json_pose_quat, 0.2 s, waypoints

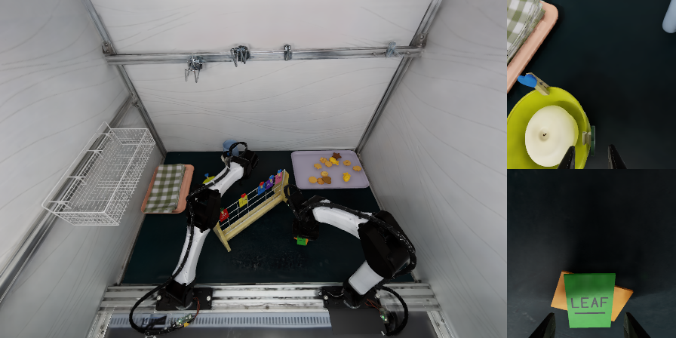R 220 -159 30, -2 -1 -100, -19 -98 1, 49. L 508 187 86, 44 58 -69, 54 -78 -31, 23. Camera -121 33 895, 64 1 -77, -1 -100 -2
{"right": {"position": [0.220, -0.159, 0.030], "rotation": [0.004, 0.995, -0.097, -0.010], "gripper": 0.049}, "left": {"position": [0.508, 0.187, 0.086], "rotation": [0.249, -0.893, -0.217, -0.306], "gripper": 0.023}}

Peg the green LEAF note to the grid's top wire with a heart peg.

{"right": {"position": [0.218, -0.161, 0.020], "rotation": [0.007, 0.995, -0.100, -0.008]}, "left": {"position": [0.514, 0.194, 0.083], "rotation": [0.254, -0.889, -0.217, -0.312], "gripper": 0.024}}
